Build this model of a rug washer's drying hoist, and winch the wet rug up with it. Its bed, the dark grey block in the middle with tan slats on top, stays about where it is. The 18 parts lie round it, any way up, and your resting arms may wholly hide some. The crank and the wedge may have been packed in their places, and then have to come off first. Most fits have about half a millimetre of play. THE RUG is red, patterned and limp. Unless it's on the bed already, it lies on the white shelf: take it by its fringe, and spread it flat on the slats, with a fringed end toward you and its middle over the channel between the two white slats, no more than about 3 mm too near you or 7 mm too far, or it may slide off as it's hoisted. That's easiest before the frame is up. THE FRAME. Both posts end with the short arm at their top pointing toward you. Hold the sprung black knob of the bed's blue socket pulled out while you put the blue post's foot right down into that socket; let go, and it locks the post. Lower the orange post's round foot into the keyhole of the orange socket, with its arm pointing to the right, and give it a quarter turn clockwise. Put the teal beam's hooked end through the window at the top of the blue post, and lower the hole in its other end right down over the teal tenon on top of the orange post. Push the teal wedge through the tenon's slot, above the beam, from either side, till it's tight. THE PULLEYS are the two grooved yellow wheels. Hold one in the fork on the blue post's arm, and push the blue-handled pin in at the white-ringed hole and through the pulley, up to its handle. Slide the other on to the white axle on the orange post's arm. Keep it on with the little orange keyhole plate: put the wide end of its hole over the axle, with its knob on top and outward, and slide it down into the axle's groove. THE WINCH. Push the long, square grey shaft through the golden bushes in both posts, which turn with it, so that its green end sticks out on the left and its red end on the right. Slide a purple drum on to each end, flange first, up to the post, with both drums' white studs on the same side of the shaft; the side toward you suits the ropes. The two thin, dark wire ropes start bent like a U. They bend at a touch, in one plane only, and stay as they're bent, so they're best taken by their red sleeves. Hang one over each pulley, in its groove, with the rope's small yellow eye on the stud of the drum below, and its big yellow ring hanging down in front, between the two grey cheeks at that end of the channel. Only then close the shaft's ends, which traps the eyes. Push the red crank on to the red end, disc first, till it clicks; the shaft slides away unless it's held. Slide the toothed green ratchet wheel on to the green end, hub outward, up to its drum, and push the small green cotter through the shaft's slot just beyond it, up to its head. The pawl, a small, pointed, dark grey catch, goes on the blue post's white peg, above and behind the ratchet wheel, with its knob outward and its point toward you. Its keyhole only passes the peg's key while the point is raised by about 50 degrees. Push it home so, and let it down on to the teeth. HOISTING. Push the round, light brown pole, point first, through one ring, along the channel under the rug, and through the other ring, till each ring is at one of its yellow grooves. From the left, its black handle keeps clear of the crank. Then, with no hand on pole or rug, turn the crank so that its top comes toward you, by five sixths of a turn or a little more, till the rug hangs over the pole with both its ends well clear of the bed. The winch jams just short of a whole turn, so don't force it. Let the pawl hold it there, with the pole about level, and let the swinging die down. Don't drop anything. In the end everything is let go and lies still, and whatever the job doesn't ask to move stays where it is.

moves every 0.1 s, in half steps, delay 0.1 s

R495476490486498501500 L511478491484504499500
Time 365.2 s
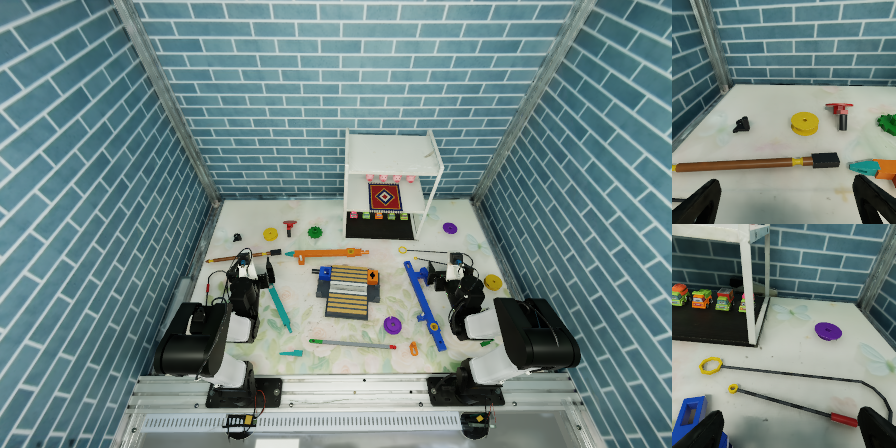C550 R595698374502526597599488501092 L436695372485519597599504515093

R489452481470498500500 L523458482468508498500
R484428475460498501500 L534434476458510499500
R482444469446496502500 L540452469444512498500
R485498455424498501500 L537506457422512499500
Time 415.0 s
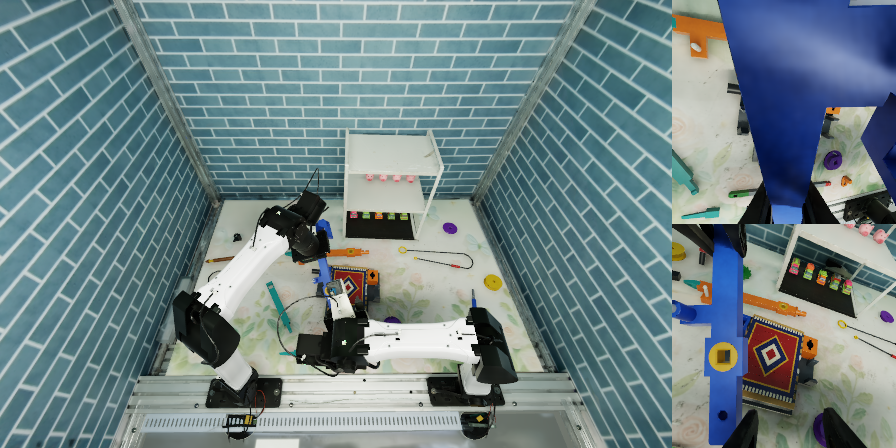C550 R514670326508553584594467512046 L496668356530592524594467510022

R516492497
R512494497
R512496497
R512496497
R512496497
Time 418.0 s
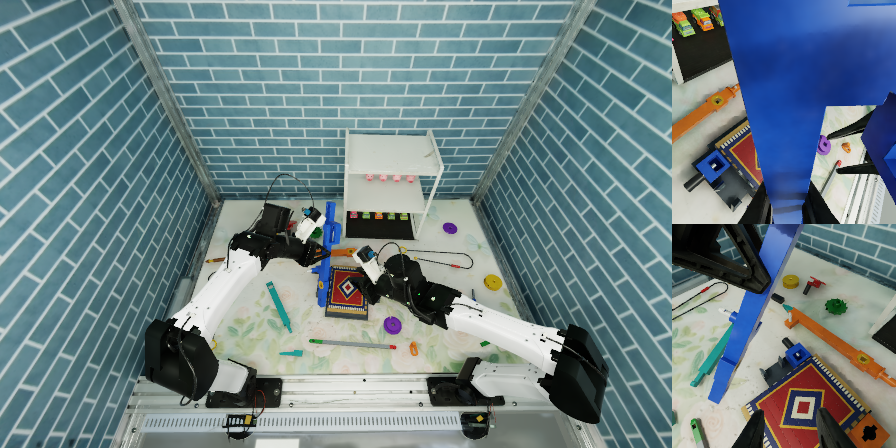C550 R516672348430550551562505579037 L499662355577558525555459427022

R452464505507428538500 L523502488530554476490
R454454505509428540500 L523510488528554476490
R456442505513432541500 L521510489526552476490
R460432505515438541500 L519504489524546476490
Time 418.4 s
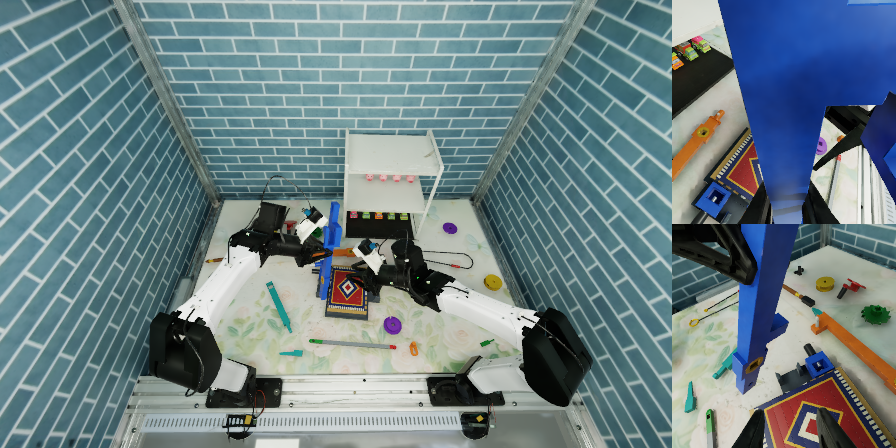C550 R513676352416545530541517590037 L500661354587547516534467412022

R466434502517444537500 L517496489523542478490
R472440500516448535500 L515490489521538479490
R476448504516452533500 L513490489519536479490
R482454503514454531500 L511496485515534479490
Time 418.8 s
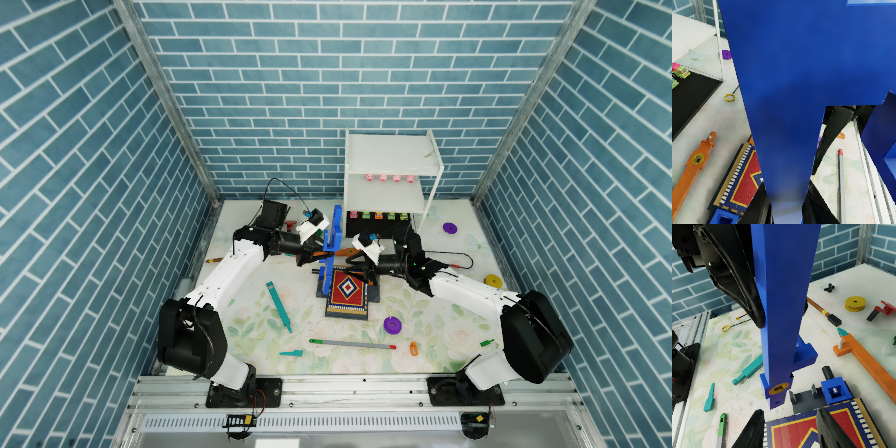C550 R509673354407534513521522595037 L502661355591540506516478404022

R486458503514460527500 L509502485509530481490
R488458499516468523500 L507502485501522486490
R492460495515474519500 L503502486497516488490
R494464494515480517500 L503502488493512490490
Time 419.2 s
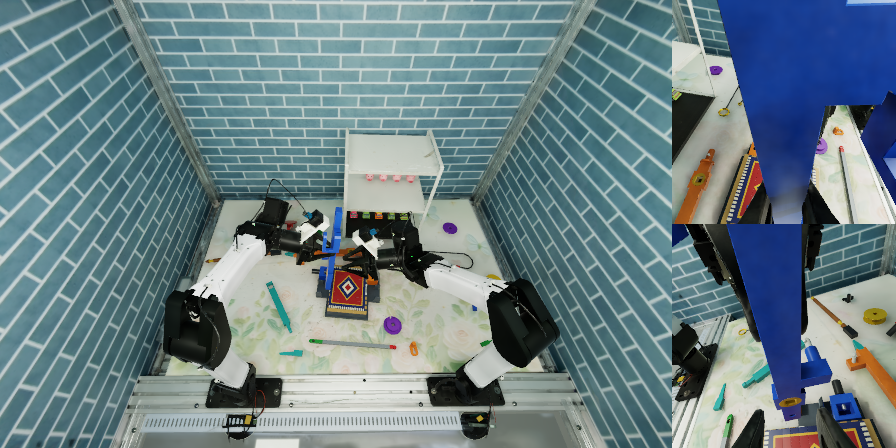C550 R507671355404527502509523597037 L502660354593536500505486401022

R494468498515482515500 L503504490491510491490
R496472502513486513500 L503506492489508491490
R496474502513486513500 L501508492489506493490
R496476502511488511500 L502504494494504494490
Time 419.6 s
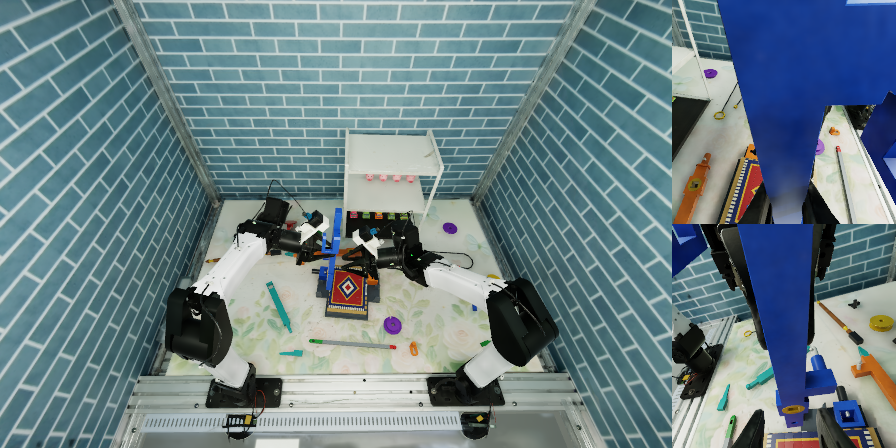C550 R507669355403525499505521598037 L502660354594534497502485401022

R496484496509490509500 L502500494496504496490
R498488494504494506500 L502502496
R500496496
hold
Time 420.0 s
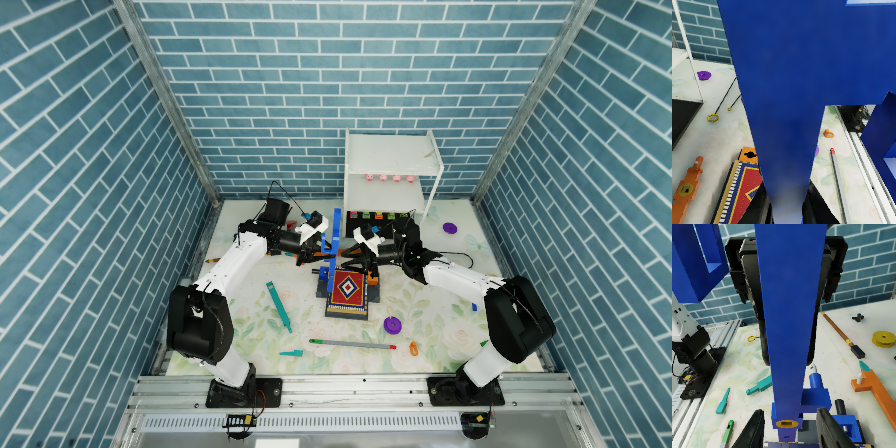C550 R506667355402520496499517599037 L503660353595532494500482402022

hold
R500504500
R500506500
R500504502
R500504500
R500504500
R500504502
R500504500
R500504500
R500504500
R500504500
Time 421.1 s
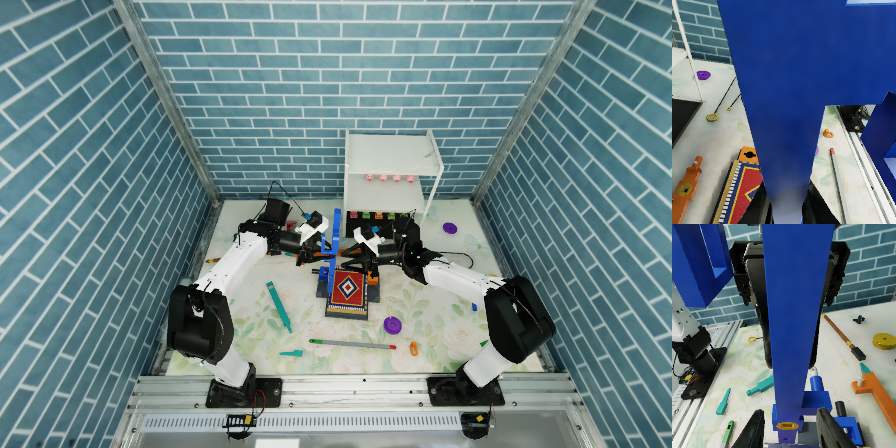C550 R506666355402520495499516599037 L503660353595532494500482402022

R500504500
hold
hold
R488508497
R476510496
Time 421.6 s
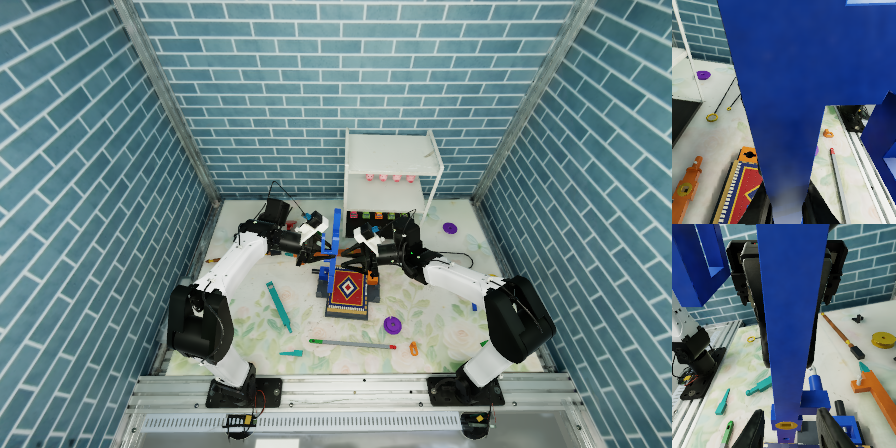C550 R506667355402520496500517599037 L503660353595532494500482402022

R470512498498502500500
R468508498
R472500502500502502500
R476496504
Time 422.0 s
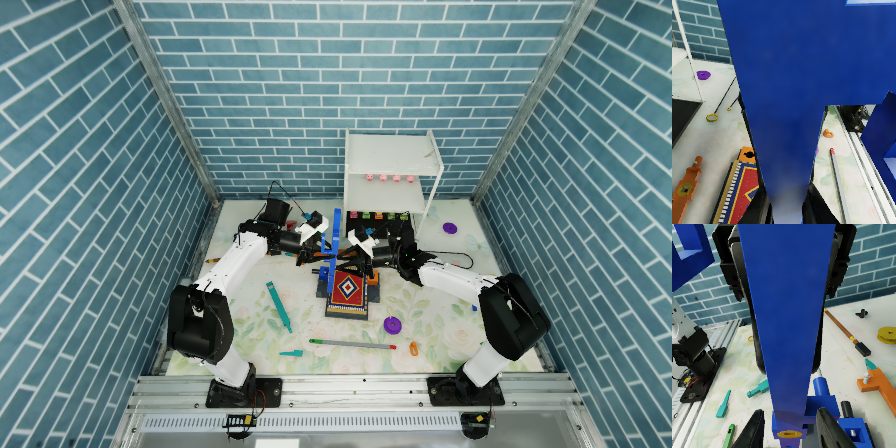C550 R503669354403522496500520598037 L503660353595532494500482402022

R476494504
R476492504506500506500
R474488504506500506500
R478488503506500506500
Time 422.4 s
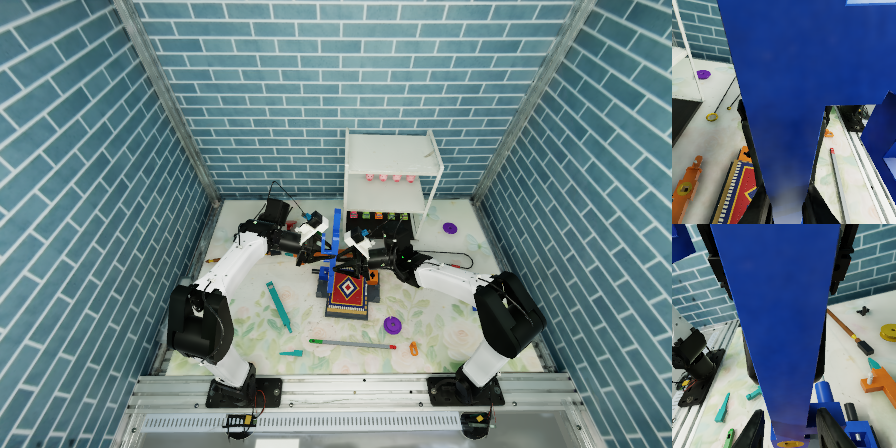C550 R500671354403522496501521598037 L503661353594532494500482402022

R484488503506500504500
R488488503504500504500
R490488505504498504500
R490488505504498504500
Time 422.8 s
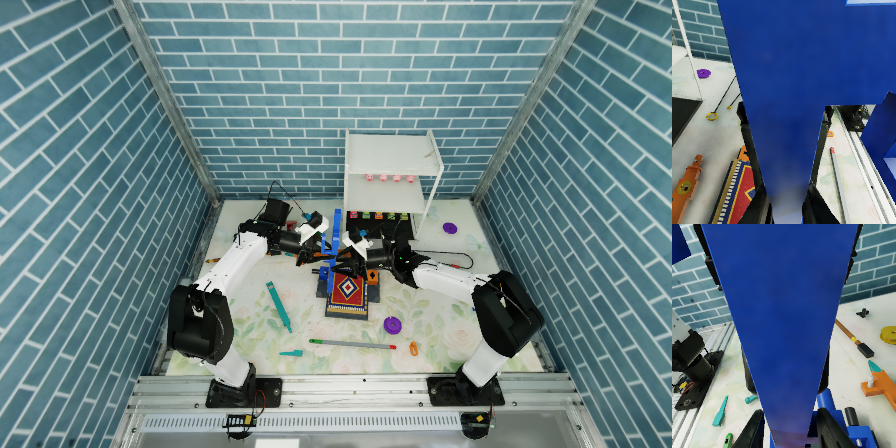C550 R499671354402522497502521598037 L503661353594533494500482402022

R490488503506498504500
R492488501506498504500
R494488500
R498490502
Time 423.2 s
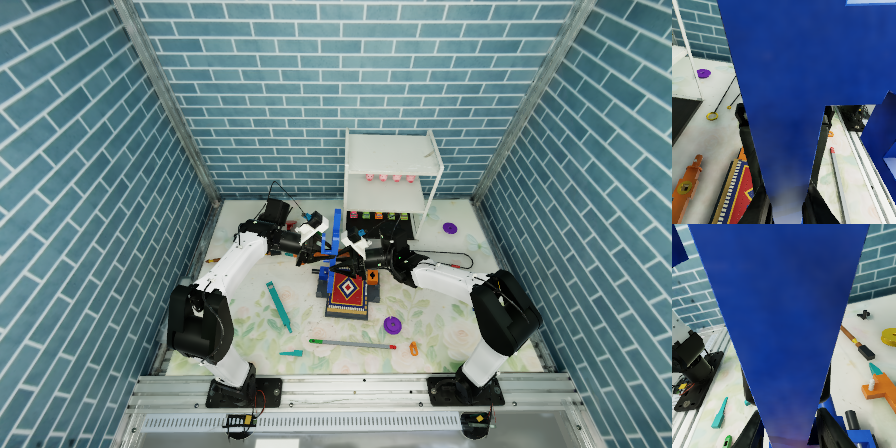C550 R498670354402521496501520598037 L503661353594533494500482402022

R498494502
R500498502
hold
hold
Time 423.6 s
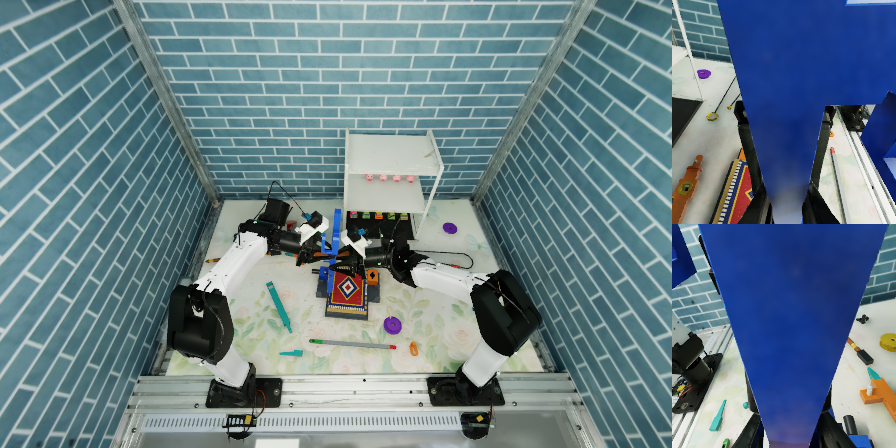C550 R498669355402520497501519598037 L503661353594533494500482402022

hold
R500500500500500500463
R500500500500500500463
R502500500500500500480
R500500500500500500479
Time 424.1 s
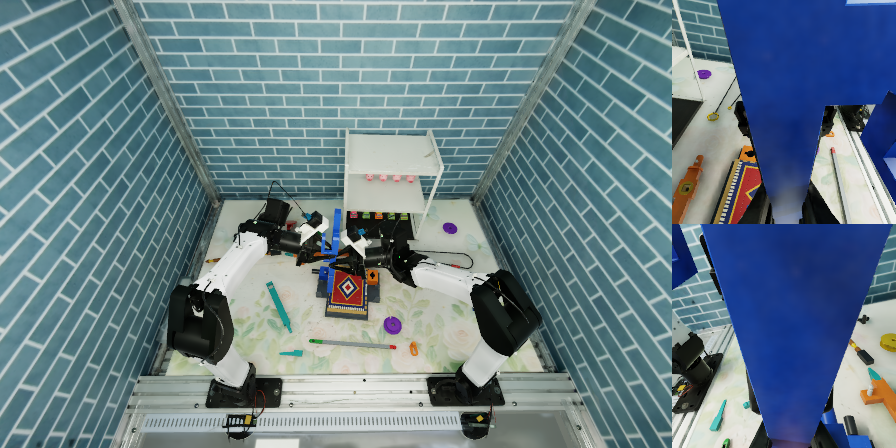C550 R498669355402520496500519598022 L503661353594533494500482402022

R500500500500500500479
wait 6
L500498500500500498515
L500498500500500498515
L500498498500500498513
L498506500
R502496500 L496508500
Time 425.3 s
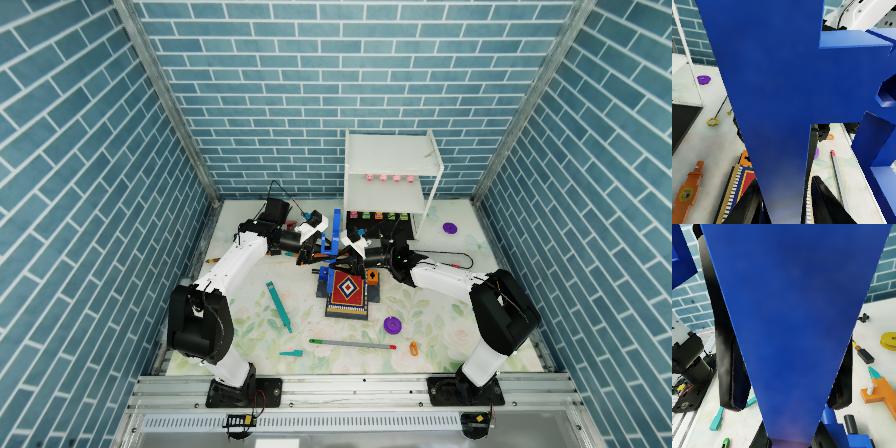C550 R498670355402521496500519598022 L503659353595530494499484401035

R502496500 L496508498
L472500500496498504500
R502496500 L448492501496498504500
L433478482
L437478460
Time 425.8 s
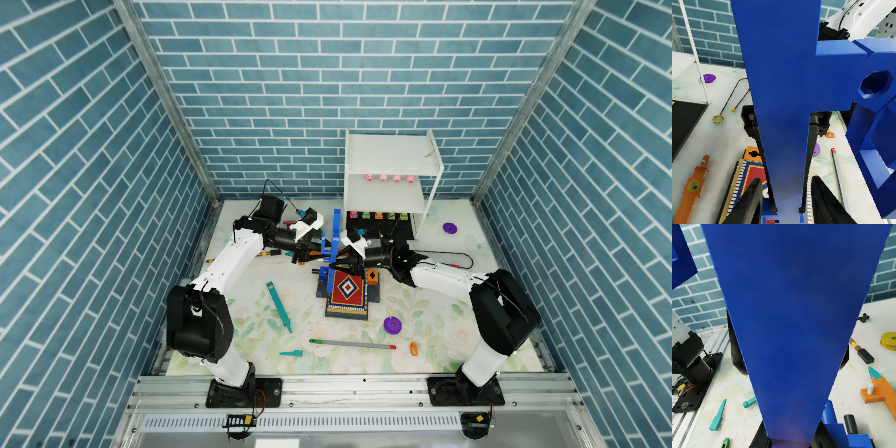C550 R498670355402521496500519598022 L498657354595531496501485401035

L460490449492504503500
R500496498 L476488439494506500500
R500496498 L484478439
L486474441
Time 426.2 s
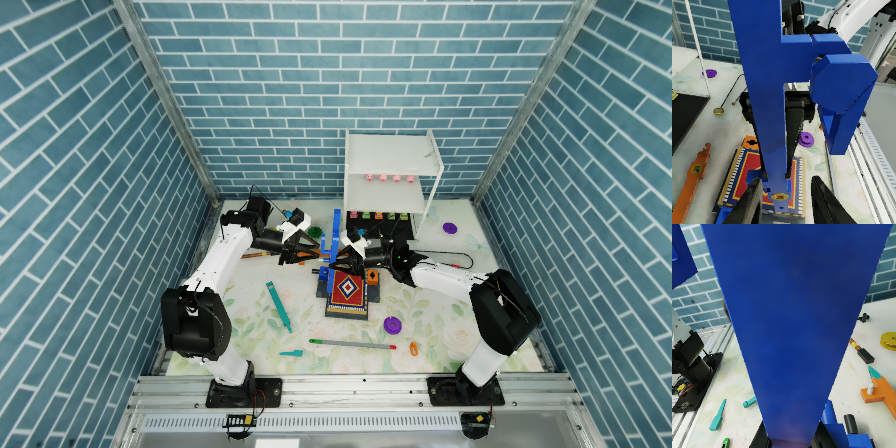C550 R498670355402521496500519598022 L492655350595532496501483401035

L486478447
L489488455
L489496461492502501500
L492498464492500501500
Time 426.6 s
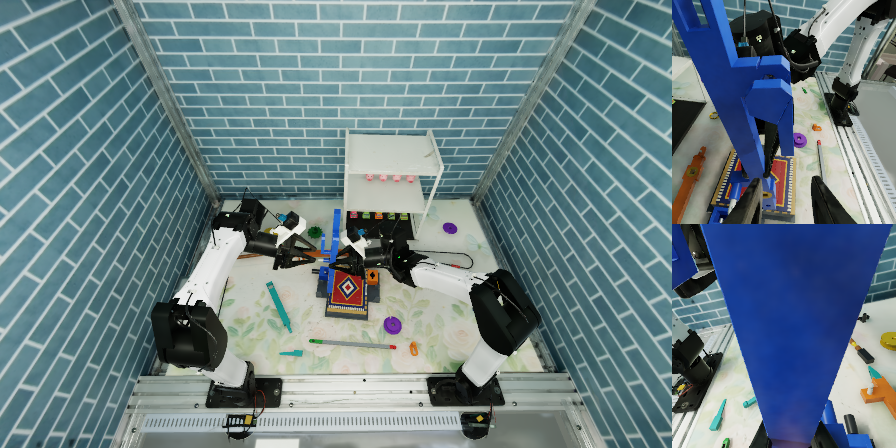C550 R498670355402521496500519598022 L490651345595532496500486401035

L492498466492500501500
L492498466494500500500
L492498468
L494500472494502500500
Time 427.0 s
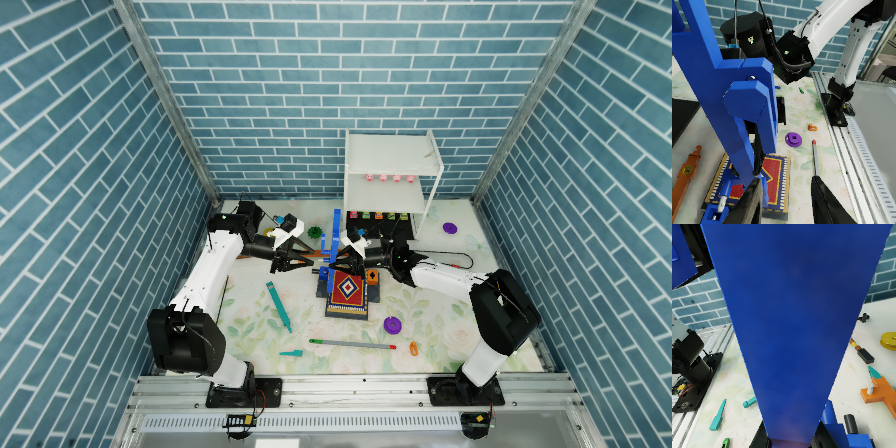C550 R498670355402521496500519598022 L489650342595532496501485401035

L495502478494502500500
L497504482494502500500
L497504486
L497504488
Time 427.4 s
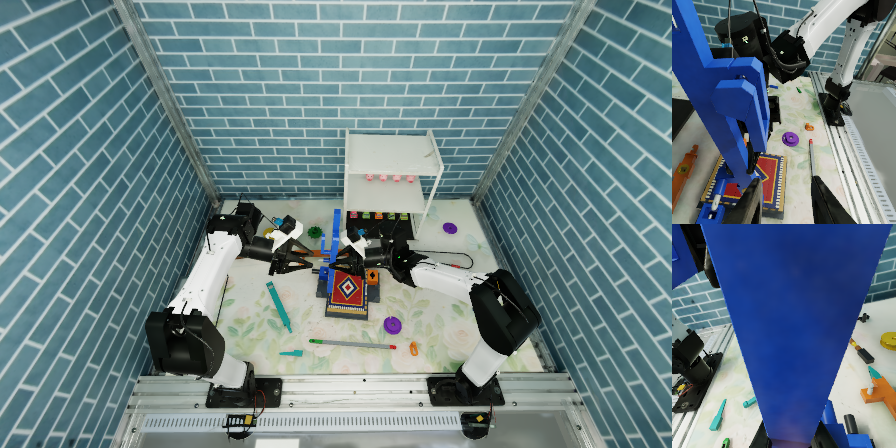C550 R498670355402521496500519598022 L489649340595532495500485401035

L497504488
L497504490
L497504492
L500502494
